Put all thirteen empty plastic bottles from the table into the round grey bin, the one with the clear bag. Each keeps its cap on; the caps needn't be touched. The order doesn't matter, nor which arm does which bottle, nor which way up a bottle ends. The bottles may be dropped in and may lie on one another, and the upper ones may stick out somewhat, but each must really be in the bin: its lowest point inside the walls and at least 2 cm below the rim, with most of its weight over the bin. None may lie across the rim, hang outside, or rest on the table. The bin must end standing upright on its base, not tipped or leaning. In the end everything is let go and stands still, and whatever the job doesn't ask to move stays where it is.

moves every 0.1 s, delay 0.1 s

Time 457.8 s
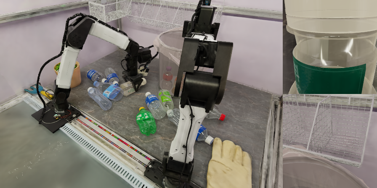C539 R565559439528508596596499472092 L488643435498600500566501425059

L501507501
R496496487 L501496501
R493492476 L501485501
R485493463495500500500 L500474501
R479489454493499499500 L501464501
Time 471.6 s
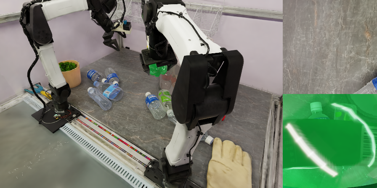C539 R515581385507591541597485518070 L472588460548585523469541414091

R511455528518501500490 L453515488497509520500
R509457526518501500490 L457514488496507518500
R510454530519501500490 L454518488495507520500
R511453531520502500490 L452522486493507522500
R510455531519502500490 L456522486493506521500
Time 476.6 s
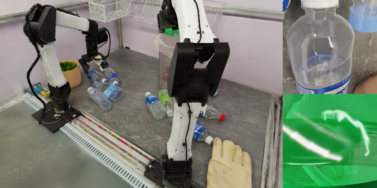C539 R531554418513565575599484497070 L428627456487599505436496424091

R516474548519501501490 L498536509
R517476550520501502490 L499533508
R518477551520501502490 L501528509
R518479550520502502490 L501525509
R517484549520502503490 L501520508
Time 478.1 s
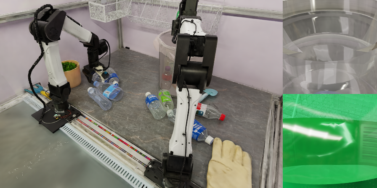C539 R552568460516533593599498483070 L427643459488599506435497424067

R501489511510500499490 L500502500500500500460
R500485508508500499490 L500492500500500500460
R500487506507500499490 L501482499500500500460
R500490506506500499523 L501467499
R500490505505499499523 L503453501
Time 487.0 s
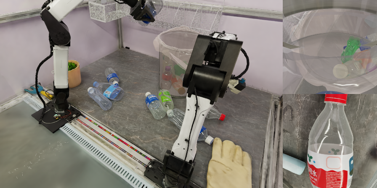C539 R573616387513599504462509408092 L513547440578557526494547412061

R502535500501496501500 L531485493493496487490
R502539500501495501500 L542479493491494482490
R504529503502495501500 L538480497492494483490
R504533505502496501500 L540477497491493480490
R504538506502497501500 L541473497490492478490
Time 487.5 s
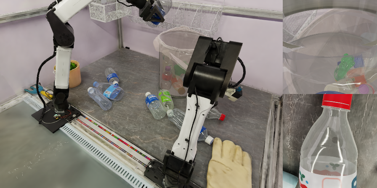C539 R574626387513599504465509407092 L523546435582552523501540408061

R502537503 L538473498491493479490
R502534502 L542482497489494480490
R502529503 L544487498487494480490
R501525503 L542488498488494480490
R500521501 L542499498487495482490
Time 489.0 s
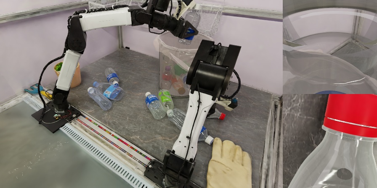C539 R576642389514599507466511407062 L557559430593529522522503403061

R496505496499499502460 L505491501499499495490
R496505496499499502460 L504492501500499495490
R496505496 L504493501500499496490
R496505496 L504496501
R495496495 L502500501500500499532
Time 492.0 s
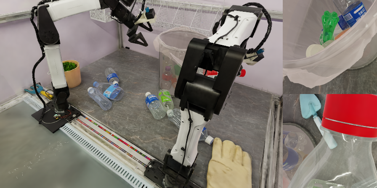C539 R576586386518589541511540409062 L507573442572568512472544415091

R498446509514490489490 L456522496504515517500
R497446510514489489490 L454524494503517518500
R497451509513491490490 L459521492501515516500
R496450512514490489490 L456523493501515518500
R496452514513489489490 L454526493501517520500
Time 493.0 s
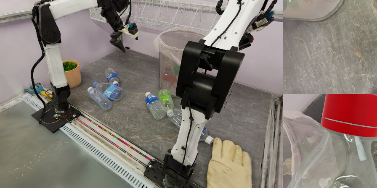C539 R576560393523574563536554424062 L484586449549587508436542436091

R495456525515490487490 L453536496497514524500
R496456525515491487490 L456532494496512522500
R496454528516491486490 L453534495496513523500
R496454529516492485490 L451536495495514525500
R496457527515493486490 L455532494495512522500
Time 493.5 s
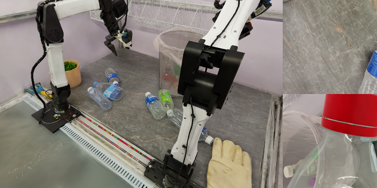C539 R575552400524566571547556432062 L474594454532594507421531447091

R497459526515493486490 L454534494494511523500
R499461523515494486490 L456533492494511522500
R499461522515495486490 L457532492493510522500
R499464518514496488490 L463526490492508519500
R499466515512497489490 L469523488492506515500
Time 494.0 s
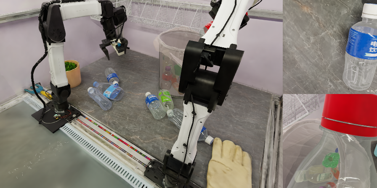C539 R573547407524558578557556440062 L464604457515599507411516457091

R500469513511498490490 L472522485492505513500
R499470512511498491490 L474522485492504512500
R499470511511498492490 L477519486493503510500
R499469510511498492490 L479516487493502509500
R499471509510498492490 L479515486492502508500
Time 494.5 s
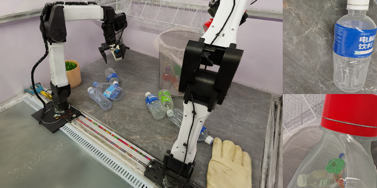C539 R573545410524555580561556443062 L460610458507600507408509461091

R498471510510498492490 L479513486492501508500
R498470509510498492490 L479514486492501508500
R498469509511498492490 L479513485492501508500
R499469507511499493490 L480511484492501508500
R499470506510499493490 L481508484492501508500
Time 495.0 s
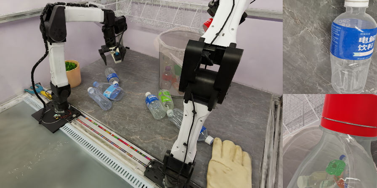C539 R573545411524554581563555445062 L460614459506600508408508462091

R498471505510499493490 L481506484491501507500
R498472505509499494490 L481506483491501507500
R498472505509499494490 L481506483491501507500
R498474504509499494490 L481506482491501507500
R500481503507500496490 L482505483491501507500
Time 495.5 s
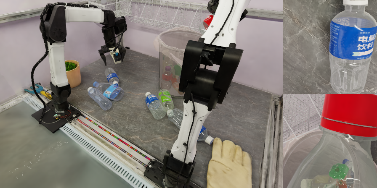C539 R573541412525550583565555447062 L459614459505600508408507462091

R500490500504500498490 L486503485492500506500
R499494498 L490501488494500504500
R499497497 L494501491496500503500
R498498497 L497501494497500501500
R498498496 L499501496
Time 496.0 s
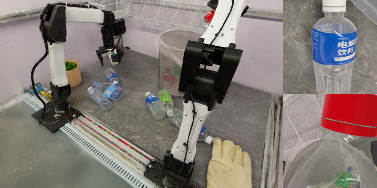C539 R574538414526545585566556450062 L455615456500600502407500463091

R498499497 L500500498
R499500498
R500502499
R500504500
R501505501
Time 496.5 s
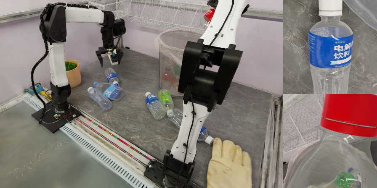C539 R573537412527544586567556451062 L455615455499600500407499463091

R501505501
R501504501
R500503500
R500502500
hold
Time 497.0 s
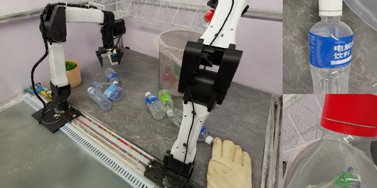C539 R573538413527545586566556450062 L455615455499600500407500463091

hold
hold
R500496507501499497490 L501513500
R499492515503498493490 L501526499
R498485527506496487490 L501537499501500499500
R498479538509495482490 L504538501503500498500
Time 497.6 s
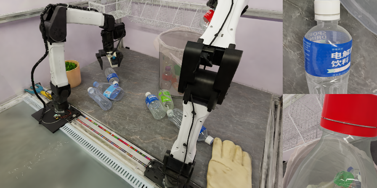C539 R572537414526544586568555451062 L454621453498600499407498463091

R501479543510495479490 L507539505504500497500
R503479543510495477490 L508540507505500497500
R504481533509497480490 L508532507504500497500
R504485533509497479490 L508532507503500498500
R503490536510497477490 L507531507503500498500
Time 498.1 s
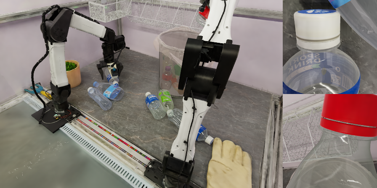C539 R570533427527531591581543462062 L453636453499600499407499463091

R502503541509497474490 L506527505
R502514543508498473490 L504521504
R502519540508499473490 L505511505
R503517535510499472490 L504506503
R504505524510500479490 L502505502
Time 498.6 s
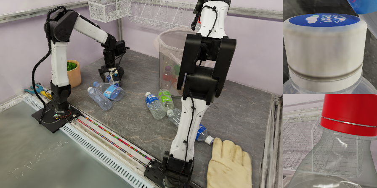C539 R569542440528519594592522468062 L455643454500600501407501463091

R504501520510500481490 L500504500
R503499518510501483490 L499504499
R501505518508501484490 L499505499500500502460
R500512517506501486490 L499504499500500502460
R501507513505501490490 L499503500500500501460
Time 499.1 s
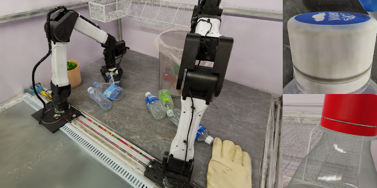C539 R570547445529507595595506471062 L455643454501600501407501463068

R502503509504501493490 L499502500500499501460
R502498507503501496490 L499493500500499501460
R501499506502501497490 L499484500500499501460
R501502505501501498531 L499469501
R501502505501501498531 L500456501
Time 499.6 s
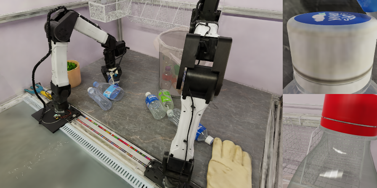C539 R570548447529502596596501471064 L454643454500600500407500463061

R497500494500501499526 L504445502502499498490
R494499483 L505440500503498496490
R493498479 L503450498502497496490
R492491465496499498500 L505455496501496494490
R490485455494498495500 L508458494500495493490
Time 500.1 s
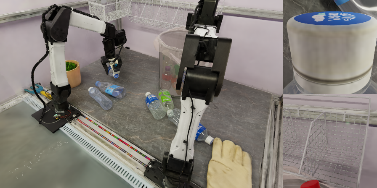C539 R569552445530504595595499470091 L456628456502600502408503461061

R489489448491497494500 L512456495501495491490
R489499448487495493500 L517450496502494488490
R493511449482495493500 L519447495502493486490
R496520458481495494500 L518452495502493486490
R495527458479494494500 L519452494501492485490
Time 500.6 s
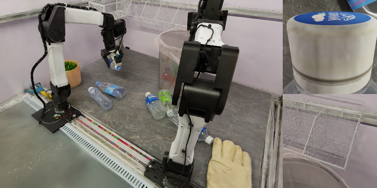C539 R565547428528511595596488473091 L460616455510599503411510456061

R493531457477492494500 L521451493501492484490
R493528461480493496500 L520455494501493485490
R492526459480492495500 L522452495502493484490
R491528457478491495500 L522451494502492483490
R492527462480492496500 L520455495502492484490
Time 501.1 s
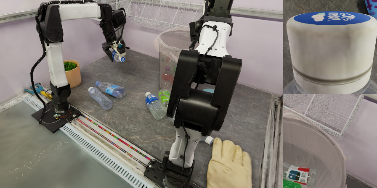C539 R565554415524529593595474483091 L467605455522597505417522449061

R491530460479491497500 L521453494502492483490
R489531457479490497500 L523450495501491482490
R490527461482491498500 L521453496502493483490
R489528459481491497500 L522452495502492482490
R488532458479490497500 L523452495501492482490
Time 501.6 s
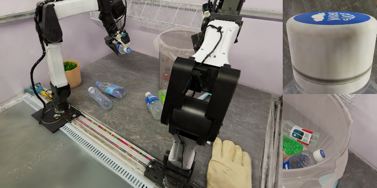C539 R565562403520546586594465497091 L474594455535593508426533442061

R489531462481491499500 L521454496502493483490
R489534460479490500500 L524449497502492481490
R488536457478489500500 L524450496501491481490
R488532461481490501500 L522454497502492482490
R486532459480490501500 L525452498502492481490
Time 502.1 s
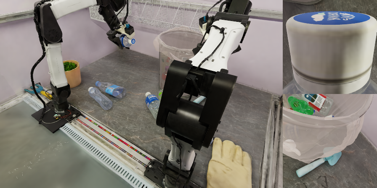C539 R565571392517563576591460513091 L480584454545588512436541435061

R484533456479489501500 L526451499501492480490
R485530461481490502500 L524452500502493480490
R485533458480490503500 L527451500502492480490
R486535455478490503500 L528453500501492480490
R486532459480491504500 L526454500501493481490
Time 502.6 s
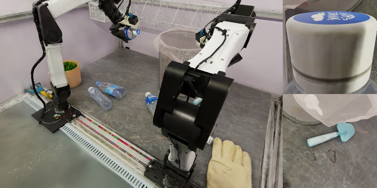C539 R564580381512576564587461530091 L486575453555582515449548429061

R485533456479491504500 L527454502501492480490
R485535454478491504500 L528454502500491480490
R486532457479492505500 L527457502501493481490
R486532455478492505500 L528454502501492480490
R486533454477492506500 L527452502501491479490
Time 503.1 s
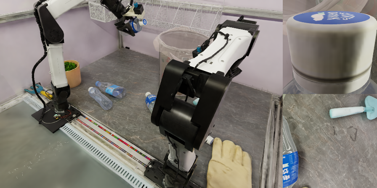C539 R563590370508588547582467546091 L494566452564574519462552423061

R486533457478493507500 L525454503501492480490
R485536456478493507500 L524455504502492480490
R485535458478494508500 L521458506502492482490
R485535459479494508500 L520459505503493482490
R486526466482496507500 L517461505504494484490
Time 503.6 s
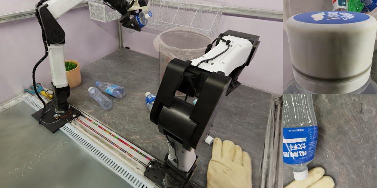C539 R563601360505595530578478558091 L501560451571567521475552418061

R486524472486497507500 L514462505504495485490
R486523477488498508500 L512464505504495486490
R486522479489499508500 L512464505505496487490
R488519482491500507500 L511466504505497487490
R488516483492500507500 L510466504505497487490
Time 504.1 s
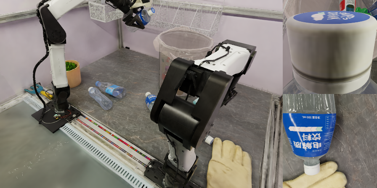C539 R562609355503598520576484563091 L504558451573564523481552416061

R488515483492500507500 L509467504505497488490
R487515483492500507500 L509468504505497488490
R487515483492500507500 L509467503506497488490
R487514483492500507500 L509467503506498488490
R487510484493501507500 L508468503506498489490
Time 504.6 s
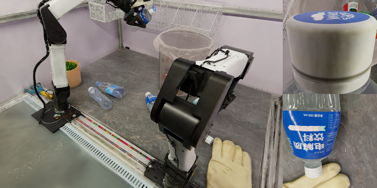C539 R562612355503598518575485564091 L505557452574563524484551416061

R487508485493501507500 L507469504506498489490
R486507485493501507500 L507469504506498489490
R486507484493501508500 L507469503506498489490
R485507484493501508500 L506469503506498489490
R485507484493501508500 L505472503505499490490
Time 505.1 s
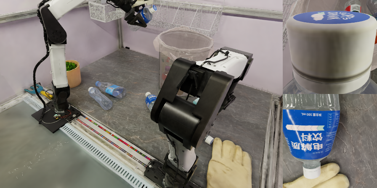C539 R563613355504598518575485564091 L506555452575561525486552416061

R485506484493501508500 L503477502504499492490
R488504487494501507500 L501484501503500495490
R490502490496500505500 L499490500502500497490
R493501494498500504500 L498495499
R495500497 L498498499
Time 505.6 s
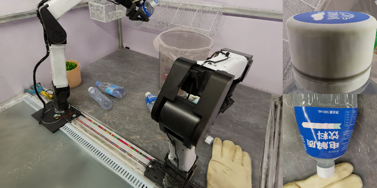C539 R560615351499599512576493564091 L508549453580554528490557418061

R498499499 L497499499
L497499498
L497500498
L498501499
L499503500
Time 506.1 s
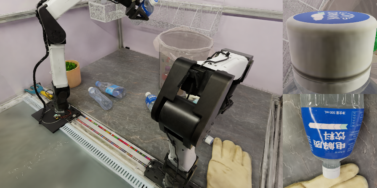C539 R559615350496599512577495564091 L507548453580552528491557419061

L500505500
L500505500
L500505500
L500505500
L500505500
L500504500
hold
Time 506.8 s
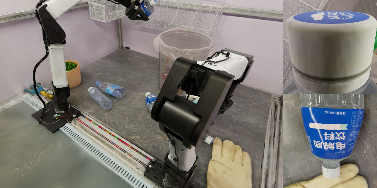C539 R559615350496599512576495565091 L507549453580553528491557418061

hold
hold
R501512504 L508494498498498497490
R502525507501501498500 L517487497496497493490
R502536508 L528478495494495488490
R503539509 L538472496492493483490
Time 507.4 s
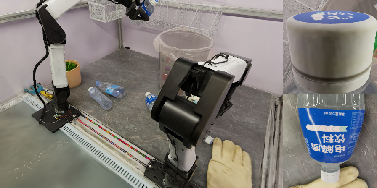C539 R559619351497599512576495564091 L509547451581552528493556417061

R505529511501502498500 L535477500493493485490
R505532511502502498500 L537479501491492484490
R504537511502501498500 L539477502490491482490
R502535509 L534477502491492483490
R502533510 L538479500490492481490
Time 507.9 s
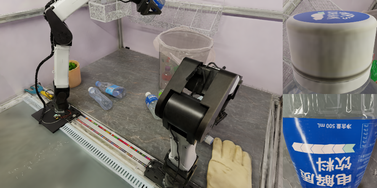C539 R559632352497599512577495564091 L521540448587541528506548412061

R503531511502501498500 L541480500488491479490
R502526509 L548486499486491476490
R501521507 L551494500484492476490
R502511507 L549507502483492477490
R500507505 L547517504482493478490
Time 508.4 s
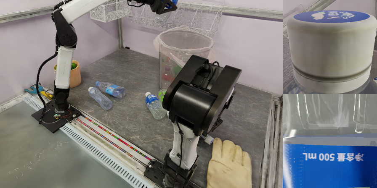C539 R560642354498599513577494563091 L536537444592527530521531407061

R498506502 L536515505486494482490
R496506500 L531513505488495483490
R496506499 L528511504489496482490
R496506499498500501460 L525512502491496484490
R497505499498500501460 L523514501492497486490
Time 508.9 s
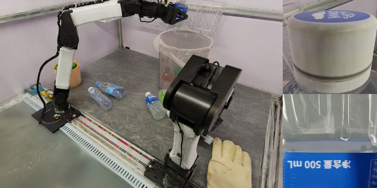C539 R561643355499599514577492563082 L547548445593518531530510405061

R498503499499500500460 L517506502495498489490
R499502499499500500460 L512499503497498491490
R499492498499500500460 L508496503499498493490
R499482497499500500460 L507498503499498495490
R499468496 L507501503499498497532
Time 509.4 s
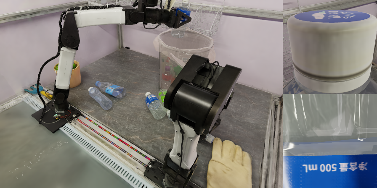C539 R560643355498599513577493563064 L551549444594512532531503405061

R501453497 L506503502499499498532
R503457500 L506504502500499499527
R497457501502500497490 L495501498
R489459501501500496490 L484497495
R489461502501499495490 L480494494
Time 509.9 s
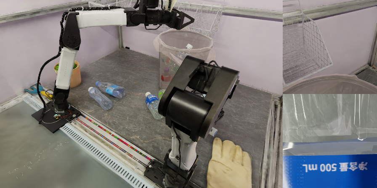C539 R559631356499599514577492563064 L552551445594511533533502406091

R490459507504500493490 L471488505503502502500
R489461508504501491490 L465481517506505502500
R487461510505501491490 L462485524507507505500
R487459512507502489490 L457497524508508510500
R489458513508503488490 L456508514508511514500
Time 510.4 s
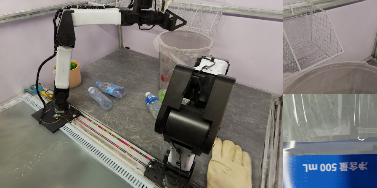C539 R552619360505598518573484566064 L544553451594514532532505405091

R490460513509503489490 L458513502507513516500
R490459514510504488490 L456512495507514517500
R490459515511504488490 L453512491507513517500
R490460516512504488490 L453512490507512517500
R492459516514504488490 L451514488506512517460
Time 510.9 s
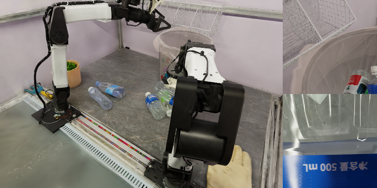C539 R543608366515595526568471567064 L529559457592529525521517404091

R493458516515504487490 L450516487506512518460
R493458516515504488490 L451520486505512518479
R494457516516504488490 L451521484505512519500
R495457516517505489490 L450523483504512519500
R496459516517504489490 L451523482503511519500
